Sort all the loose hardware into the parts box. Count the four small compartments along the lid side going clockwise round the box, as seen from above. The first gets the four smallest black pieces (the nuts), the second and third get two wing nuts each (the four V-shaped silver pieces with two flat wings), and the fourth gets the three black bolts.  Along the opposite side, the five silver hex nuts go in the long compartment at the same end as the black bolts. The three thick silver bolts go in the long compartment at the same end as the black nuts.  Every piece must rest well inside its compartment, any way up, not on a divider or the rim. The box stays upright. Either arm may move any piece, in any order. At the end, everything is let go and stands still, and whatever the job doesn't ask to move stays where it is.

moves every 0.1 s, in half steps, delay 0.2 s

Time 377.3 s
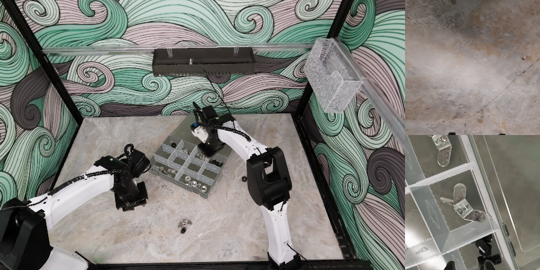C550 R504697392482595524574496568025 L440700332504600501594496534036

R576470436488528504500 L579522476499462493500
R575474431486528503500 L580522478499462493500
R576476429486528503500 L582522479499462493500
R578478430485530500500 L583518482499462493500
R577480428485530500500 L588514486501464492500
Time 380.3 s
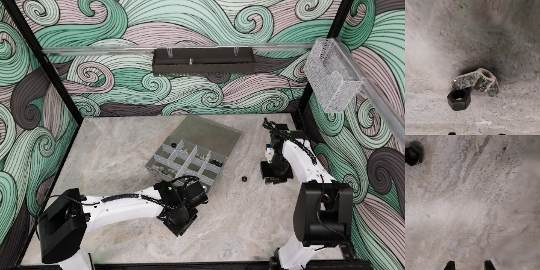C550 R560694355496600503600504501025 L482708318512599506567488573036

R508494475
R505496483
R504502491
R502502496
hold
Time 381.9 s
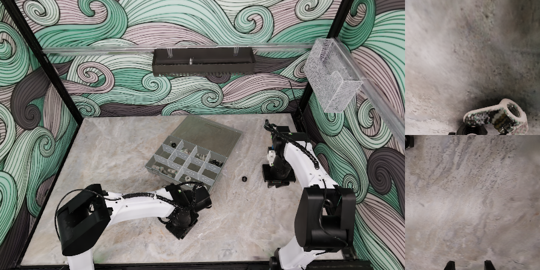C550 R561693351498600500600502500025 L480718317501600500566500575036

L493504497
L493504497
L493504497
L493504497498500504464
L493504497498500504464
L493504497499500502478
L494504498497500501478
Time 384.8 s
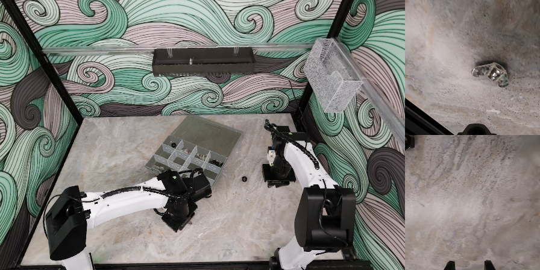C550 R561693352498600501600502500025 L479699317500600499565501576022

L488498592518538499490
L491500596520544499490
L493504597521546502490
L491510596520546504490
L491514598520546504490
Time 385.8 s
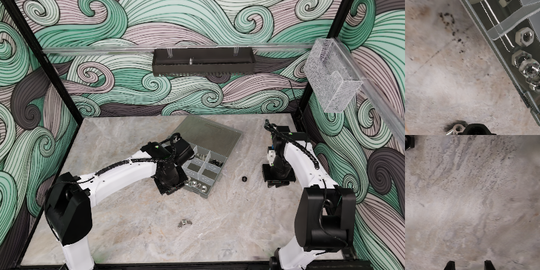C550 R561693352498600501600502500025 L471696348507599512589488544022

L494510605523544507490
L494510605525544508490
L496510606525544508490
L496510606527544509490
L498508607527544509490
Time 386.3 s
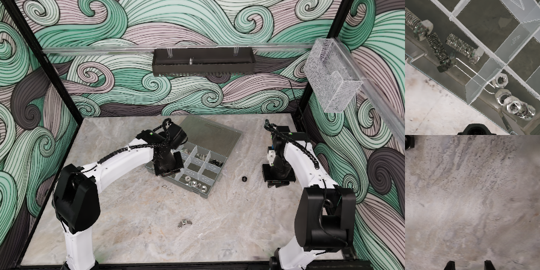C550 R561693352498600500600502500025 L468695366509597521597486521022

L497508609527542509490
L497508609527542509490
L499508610526542511490
L500508608526542511490
L501506608526542511490
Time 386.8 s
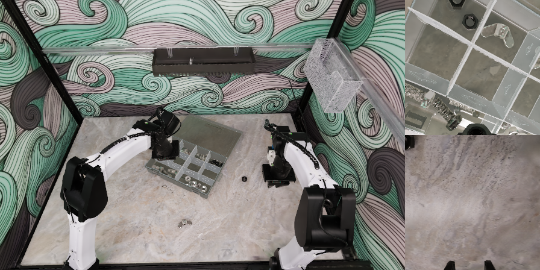C550 R561693352498600500600502500025 L464694385512595530599489496022

L500508606526542511490
L498508605526540511490
L498510605526540511490
L500516595526536511490
L502522585524534510490
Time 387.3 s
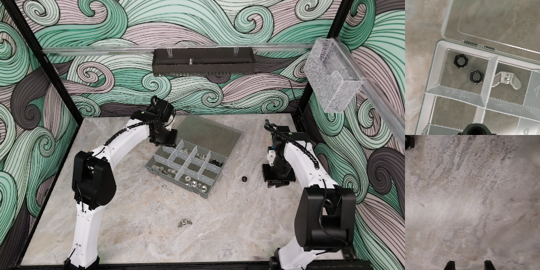C550 R561693352498600500600502500025 L461694403514591538596497474022

L505536567519528508490
L510542560517524507490
L512552546511516505490
L514554536507510503490
L513552531504506500490
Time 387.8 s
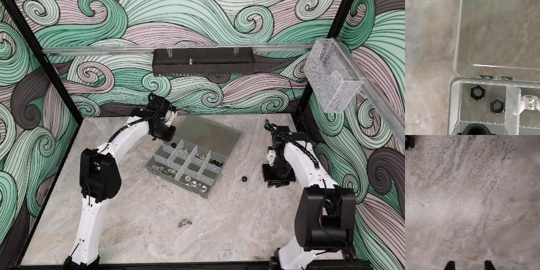C550 R561693352498600500600502500025 L458698414515590541591504458023

L512544529504504500490
L513540527504504500490
L511534526507502499490
L511530526507502499490
L511532526507502499490
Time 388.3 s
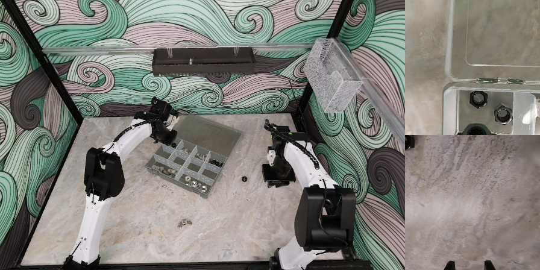C550 R561693352498600500600502500025 L458705414514591538589505456023

L510538523
L510544523503502499490
L509540521
L509534521
L509524521505502498490
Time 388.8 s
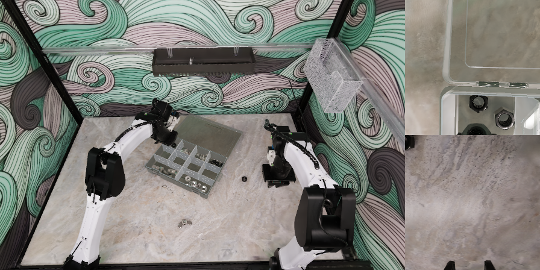C550 R561693352498600500600502500025 L458707415514592538589505455023

L508518523507502499490
L508518523507502499490
L508518523507502499490
L507514520507500499490
L507506516505500498514
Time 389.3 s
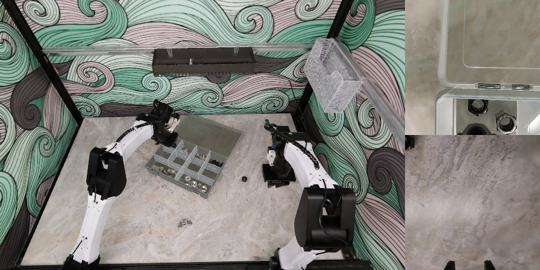C550 R561693352498600500600502500025 L459709415514592537589505455023

L504498510505500498506
L503496508
L501498503
hold
hold
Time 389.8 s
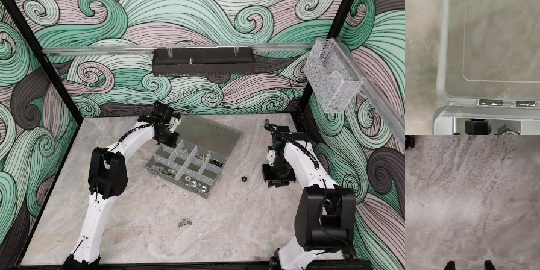C550 R561693352498600500600502500025 L460711418515591540589505455029

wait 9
L500460500505500498500
L501420503512500496500
L506400485511506500513
L510378470507514503513
L517384447507518505508
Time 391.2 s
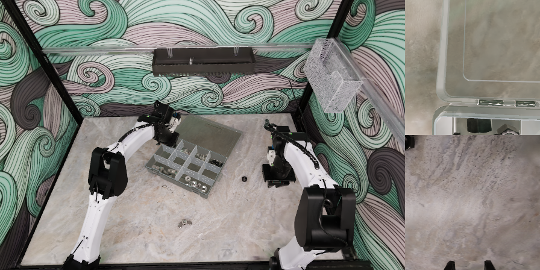C550 R561693352498600500600502500025 L460711417515591539589505455031

L521404427504520506500
L528440405499520508500
L531472398495522511500
L527490401495520511500
L523490406496520509500
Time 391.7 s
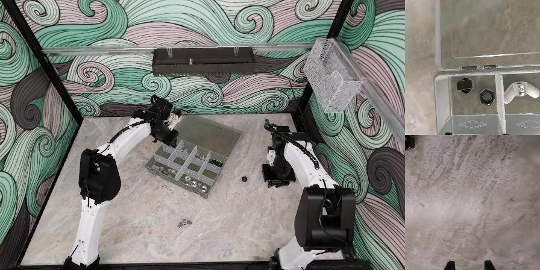C550 R561693352498600500600502500025 L461697408516591538584507447041

L523480417501518509500
L525472422504518506500
L526472420504518506500
L524478415502520505500
L523482417502520505500
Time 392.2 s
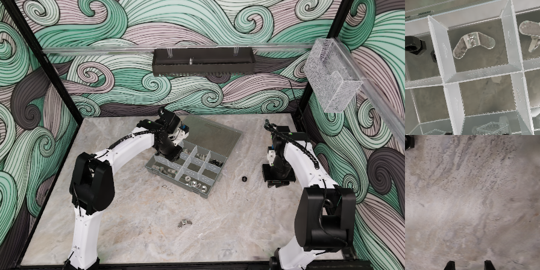C550 R561693352498600500600502500025 L466700389514595528576508436041

L521484416501518507500
L521486416500518506500
L520486413500518506500
L517490410500520506500
L515492409498518506500
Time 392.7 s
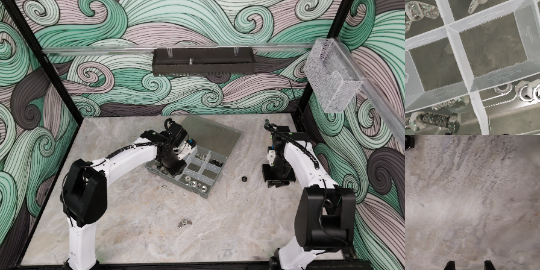C550 R561693352498600500600502500025 L470700373513596523568508427041

L515492409498518506500
L516492412498518506500
L513494408495518507500
L512496408495518507500
L509498404493518506500
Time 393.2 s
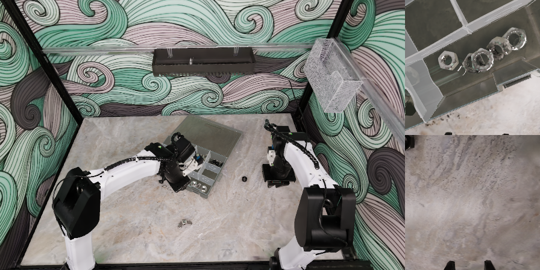C550 R561693352498600500600502500025 L475701357513597518557508418041

L506500401493516508500
L499496428495510507500
L498500435496508505500
L494502439494506504500
L495506438494506504500
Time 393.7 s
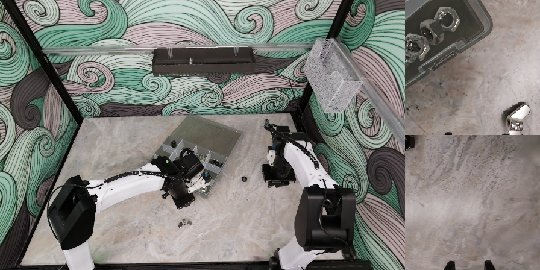C550 R561693352498600500600502500025 L480702343512598514546507412041

L497500449497506503500
L495504459497506503500
L493508469
L494510472497504501500
L497512471
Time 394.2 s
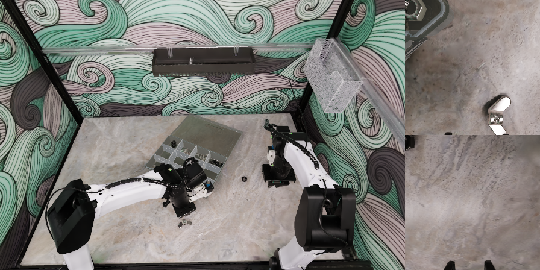C550 R561693352498600500600502500025 L480704336510599511542506409041

L500510472496506498500
L500510474496506498500
L500510474496506498500
L497510475
L496508477
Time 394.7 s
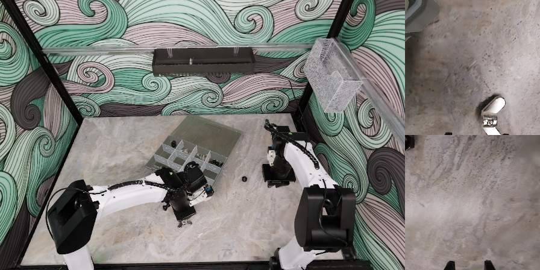C550 R561693352498600500600502500025 L480707334510599509540504409041

L497504480
L496502483
L494502483
L494502483
L492502482
